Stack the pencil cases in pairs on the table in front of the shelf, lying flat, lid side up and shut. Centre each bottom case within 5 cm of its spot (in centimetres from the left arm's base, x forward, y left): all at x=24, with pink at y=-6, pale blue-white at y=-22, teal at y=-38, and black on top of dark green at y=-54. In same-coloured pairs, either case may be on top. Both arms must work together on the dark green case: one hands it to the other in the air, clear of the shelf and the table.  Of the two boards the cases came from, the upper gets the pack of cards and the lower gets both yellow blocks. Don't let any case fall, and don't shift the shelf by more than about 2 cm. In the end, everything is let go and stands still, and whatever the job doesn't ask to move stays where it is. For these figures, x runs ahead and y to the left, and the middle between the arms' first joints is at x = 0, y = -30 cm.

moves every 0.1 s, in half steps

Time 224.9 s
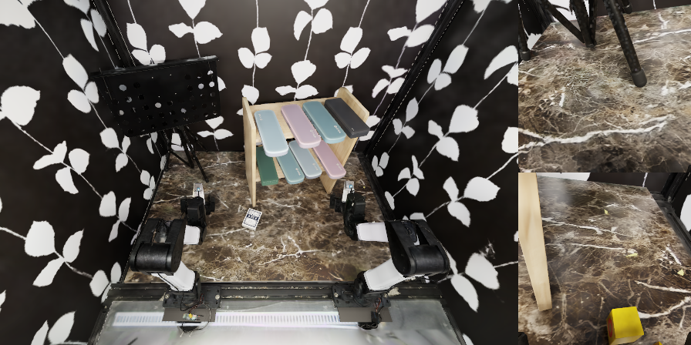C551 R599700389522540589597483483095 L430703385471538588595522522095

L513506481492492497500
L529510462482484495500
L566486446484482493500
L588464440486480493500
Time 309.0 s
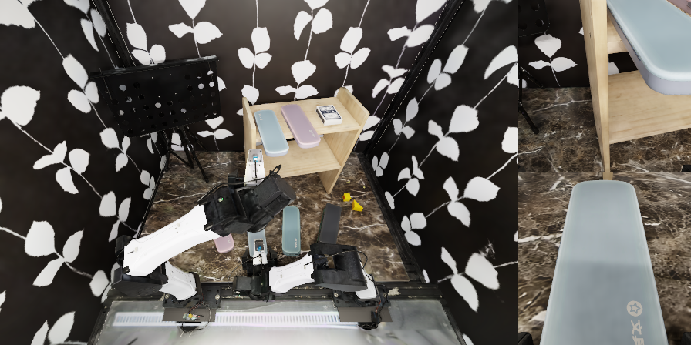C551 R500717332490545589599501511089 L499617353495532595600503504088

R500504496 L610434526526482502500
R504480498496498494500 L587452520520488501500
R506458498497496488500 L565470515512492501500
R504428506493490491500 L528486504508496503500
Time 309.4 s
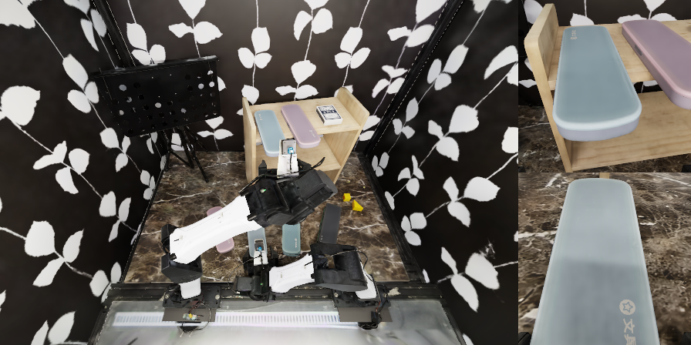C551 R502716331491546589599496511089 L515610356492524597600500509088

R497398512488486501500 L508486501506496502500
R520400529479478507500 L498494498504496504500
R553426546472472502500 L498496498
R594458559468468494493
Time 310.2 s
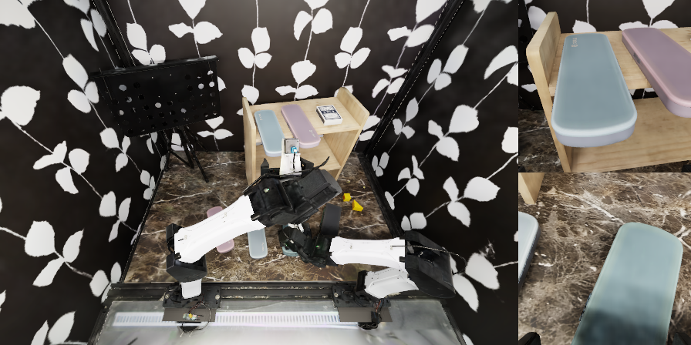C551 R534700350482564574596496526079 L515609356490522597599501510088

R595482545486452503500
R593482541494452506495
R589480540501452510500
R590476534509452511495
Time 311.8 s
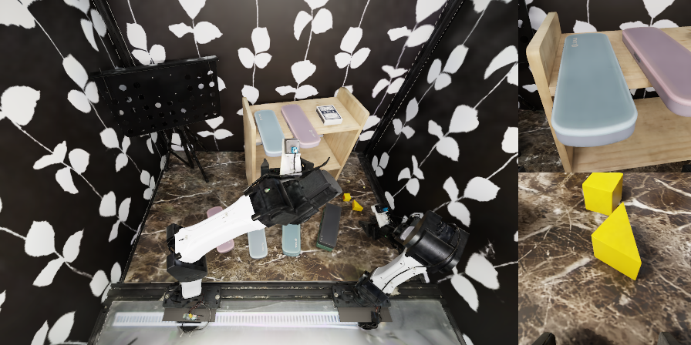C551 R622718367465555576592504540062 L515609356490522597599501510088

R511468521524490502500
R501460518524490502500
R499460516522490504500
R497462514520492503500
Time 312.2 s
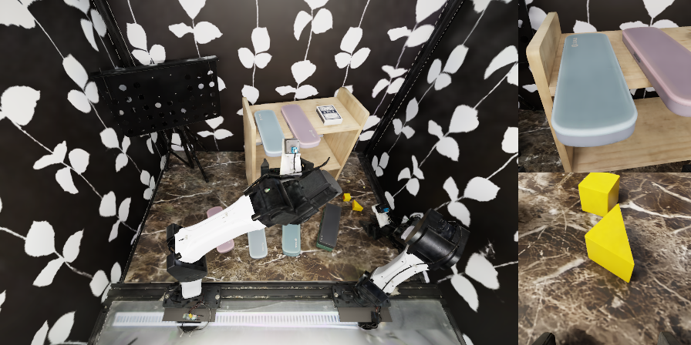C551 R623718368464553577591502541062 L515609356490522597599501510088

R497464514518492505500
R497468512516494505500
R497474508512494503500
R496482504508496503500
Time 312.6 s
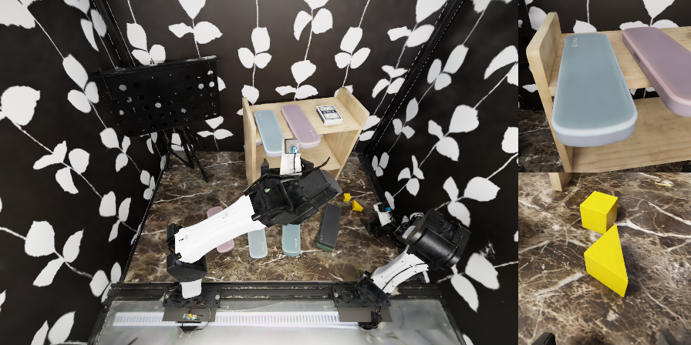C551 R623715369461548579590501543062 L515609356490522597599501510088

R496488502
R498492500
R500494500
hold
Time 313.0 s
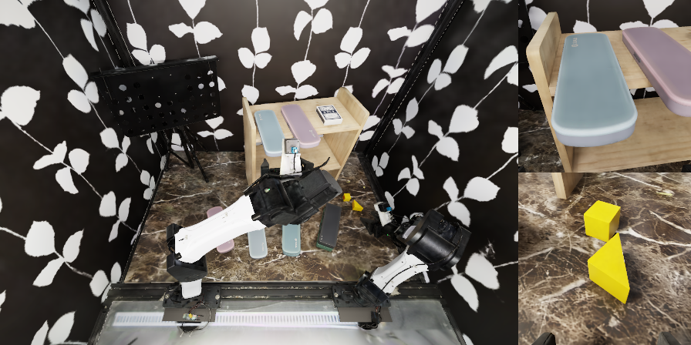C551 R622713369460546579590501544062 L515609356490522597599501510088

hold
hold
hold
R505506520500506498500 L491504509498492502500
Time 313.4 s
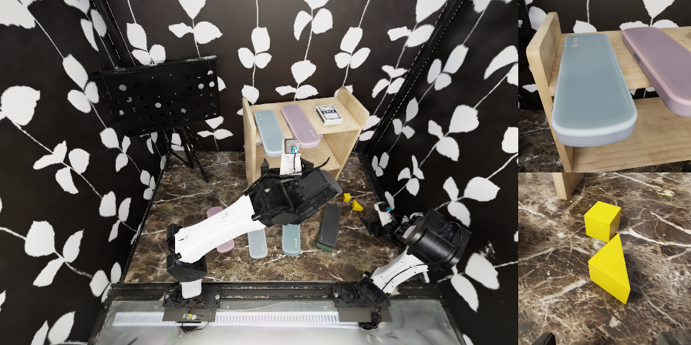C551 R622713369460546579590501544062 L515609356490522597599501511088

R507510543504510494500 L485510519498486504500
R498518558502510496500 L490514529498482504500
R482530563498510500500 L494524536497482510500
R476534558494508504500 L497520546500484506500
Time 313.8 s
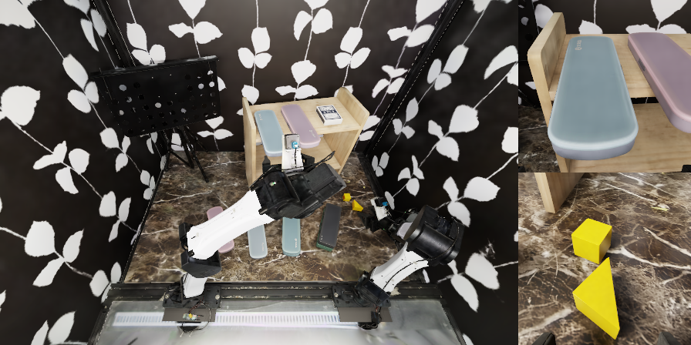C551 R620714377461545581590499544062 L516609360485523596599498516088

R478528555494508502500 L497514550500488504500
R483522549496508502500 L493506546500492502500
R485516549498506500500 L497504542
R490516533 L503508540500502504500
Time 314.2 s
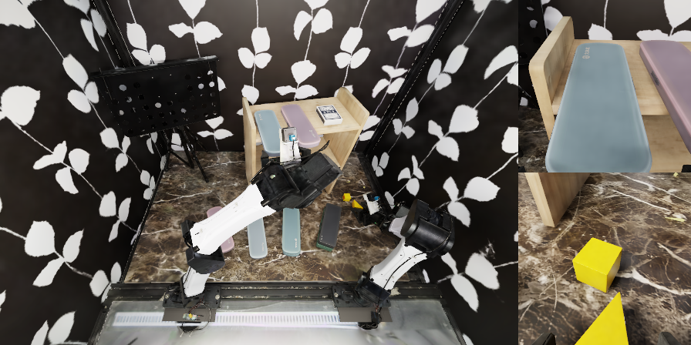C551 R616715384460545580590501544062 L514608366480522596598497521088

R495518518496502498500 L503514540498504506500
R502518506496504498460 L497510544
R502520504496504498460 L489492543
R502520502496504500460 L477490541500500496500
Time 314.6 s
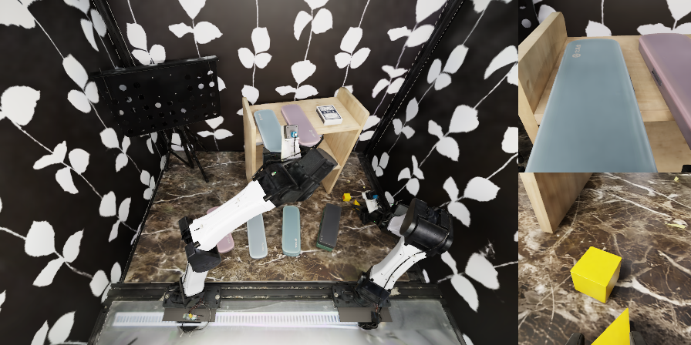C551 R615715385460545580590500544028 L514612373479522595598501521088

R500520502496504500471 L471496540500498498500
R500520502496504500472 L478500527
R500520502496504500472 L487502515
R499504490488508503490 L496496504
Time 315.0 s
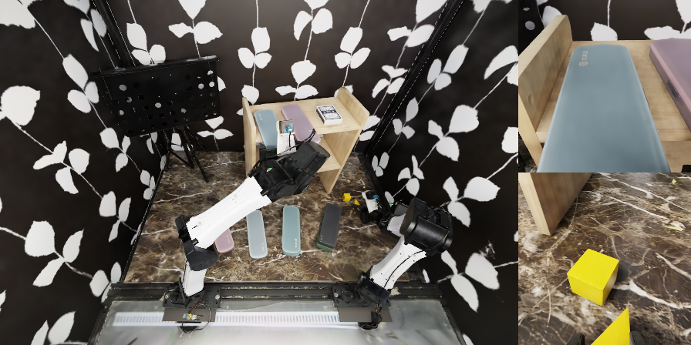C551 R615715386461544581590499544028 L512612377477522595597502523088

R496488476479512509490 L494496502
R486456467479522509490 L492496501
R479426462483528507490 L492496501
R451398477490532505490 L492496501
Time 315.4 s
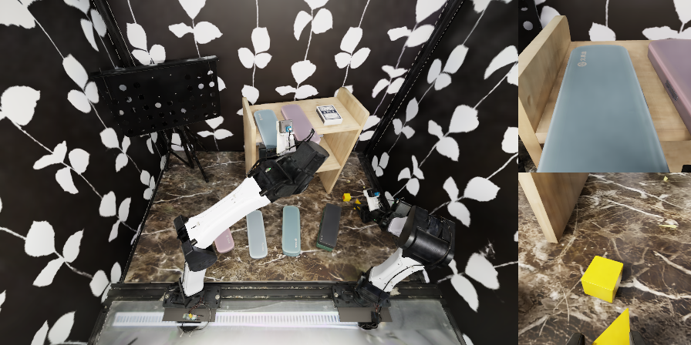C551 R613707383468549581593503535028 L512611376478522595598501522088

R436388492494534506490 L494498502
R422388503496532506490
R422392503497534508490 L500504502
R426392503500534506490
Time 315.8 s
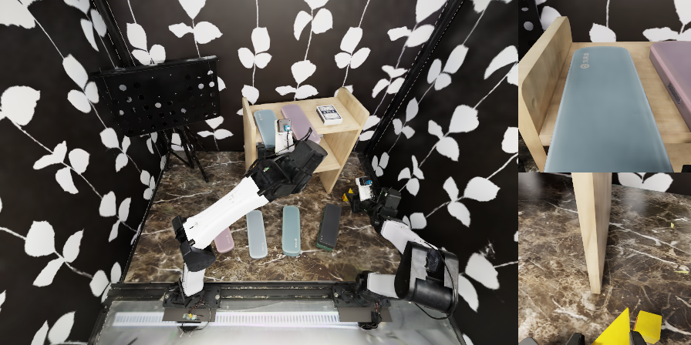C551 R596687384474547585596502528028 L511611377479522595598501522088

R431376509506534504490
R433364509514530503490
R433360507518528503490
R442380502518518503490
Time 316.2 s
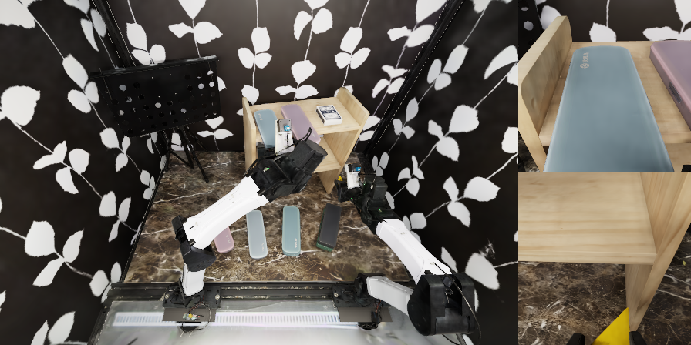C551 R579667385478540589597502523028 L511611377479523595598501522088

R450394501518508503490
R482430499514508501490
R500454498510508501490
R510470497508508501490
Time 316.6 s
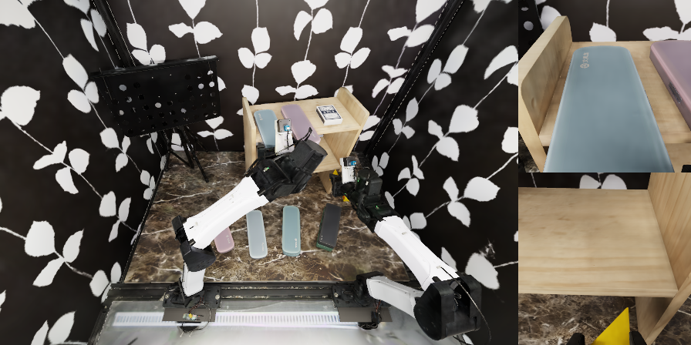C551 R574660386479538590598501522028 L511611377479523595598501522088

R508470497510506501490
R506466498510504503490
R504466498510502503490
R502468498510502503490
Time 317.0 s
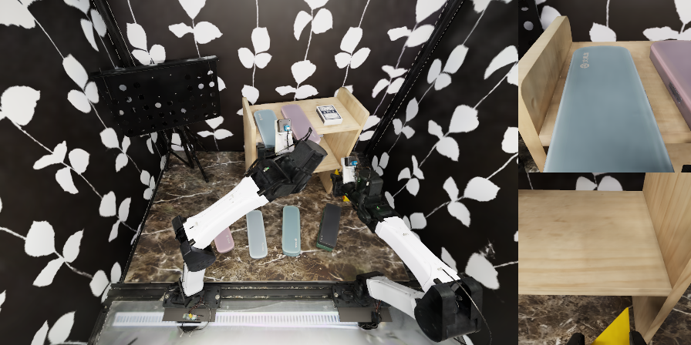C551 R574659385481537591598501520028 L511611377479523595598501522088

R502474500508502501490
R502484502
R500490502
R500496502
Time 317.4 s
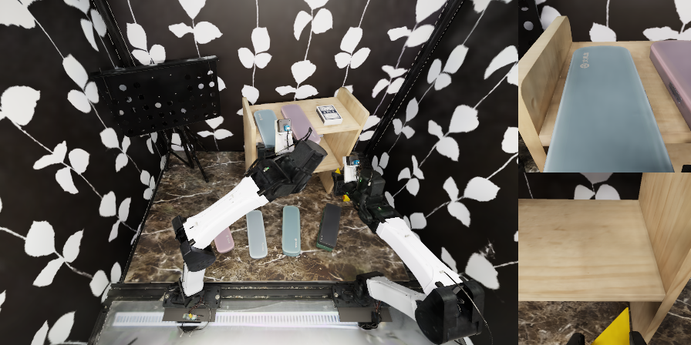C551 R575657385481535592598501519028 L511611377479523595598501522088

R498496502
R498496502
hold
hold
hold
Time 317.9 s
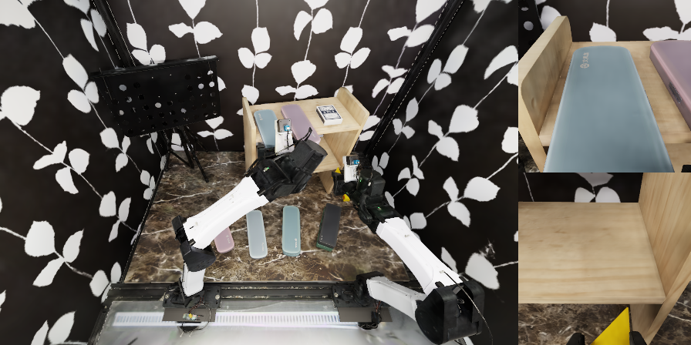C551 R575656385481534592598501520028 L511611377479523595598501522088

hold
hold
R494496528502500500490
R488490553506500502490
R483496579 L500500500500500500460
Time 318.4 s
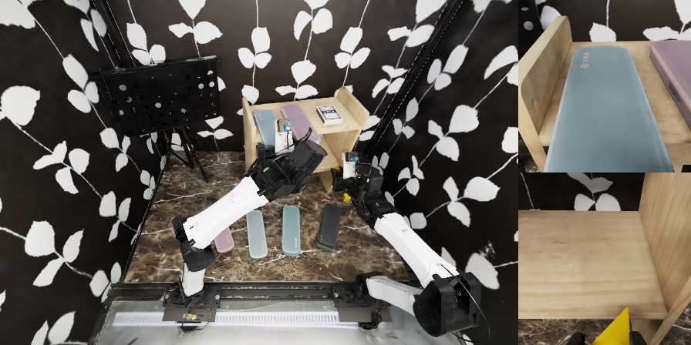C551 R574655390481532593598501520028 L511611377479523595598501522080

R482506587 L500500500500500500460
R482510587 L500500500500500500460
R482510585502498500490 L500500500500500500460
R482508581 L500500500500500500460
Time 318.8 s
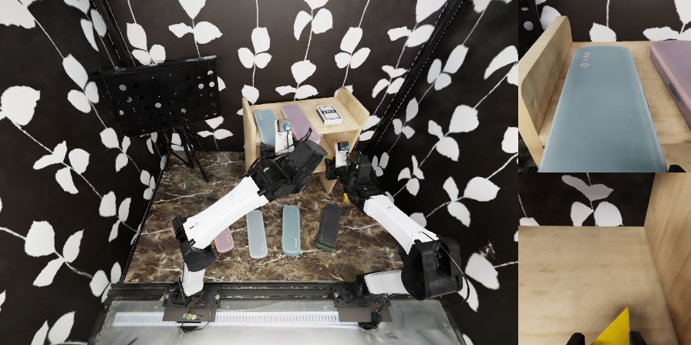C551 R571657405481532593598501520028 L511611377479523595598501522073

R482510581
R485522565 L498492494500500504490
R488534551 L497486488497500508490
R492538526496498500490 L504464474502504506490
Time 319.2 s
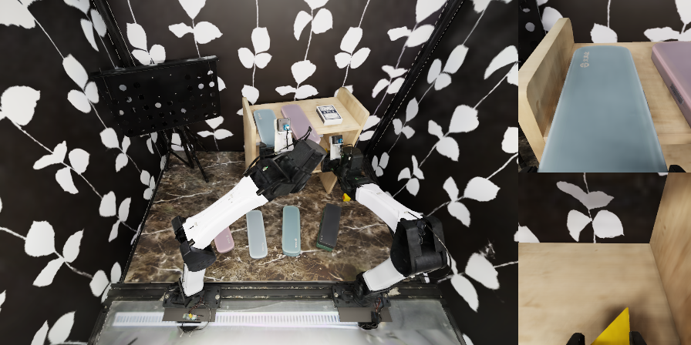C551 R569659415481531593598501519028 L510609376479523595598501522073

R495532512494498500490 L514446465508506505490
R498518504496498500521 L524452444510512505490
R498516502496498500521 L529462426510518505490
R498514502496498500519 L521476405506520504490
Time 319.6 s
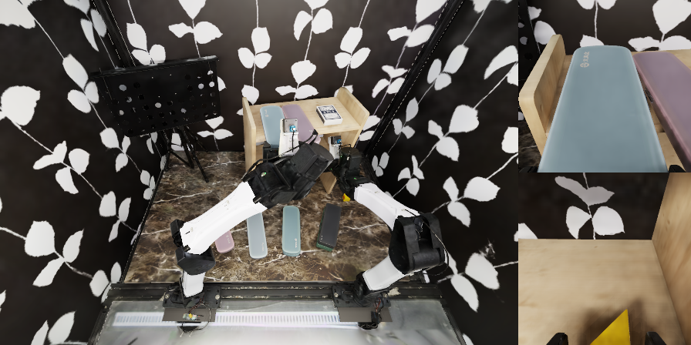C551 R569660415481532593598501519048 L515604367487519597599503513073

R498516502 L502472388506520498490
R504516474494498500500 L482478377507516492490
R510520449490498499500 L471496372507514492490
R516518411490498499500 L464530387505510492490
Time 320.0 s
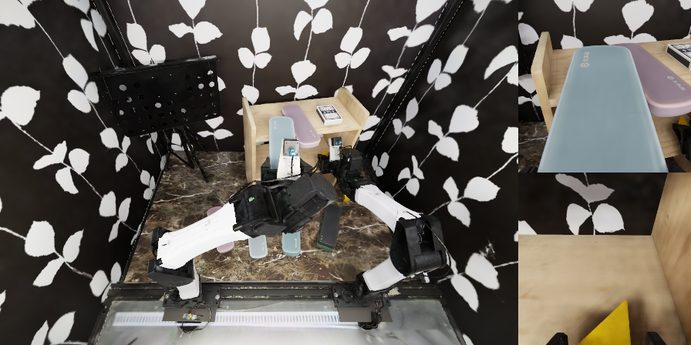C551 R570661412481533593598501519048 L515602347501517598600499499073

R520512387490498497500 L459556403505506492490
R522502381496496500500 L465590429499502490490
R522500383498494500500 L478608446497502486490
R532524416502494498500 L484630465495500486490
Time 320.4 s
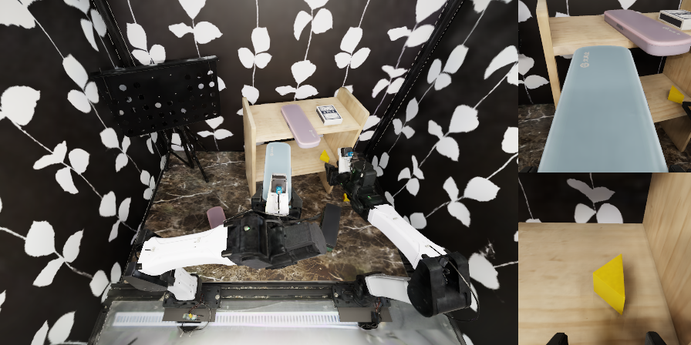C551 R572655394480528594598501521048 L511618335506520598600498494073

R540546445504494498500 L488640475495498486490
R566588474502498496505 L491642485495494484490
R581612486502498496505 L499642490497492482490
R593620484502500494505 L503644492497492482490
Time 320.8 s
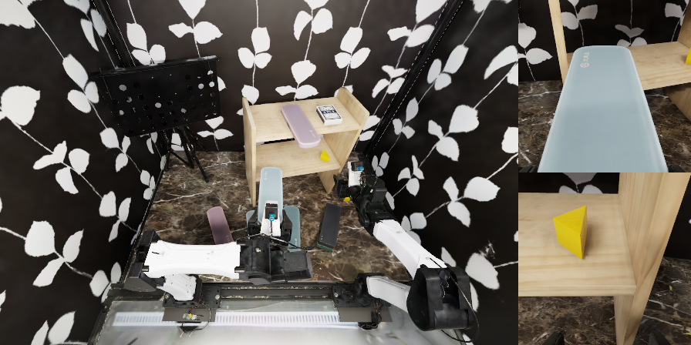C551 R585668389483528595598500517053 L508644333503522597600499497073

R593620486502500494500 L502644494499492484490
R593622482499502492500 L502640494501492484490
R594622480497504492500 L504642494501492486490
R582628474490508493505 L502642496501492488490
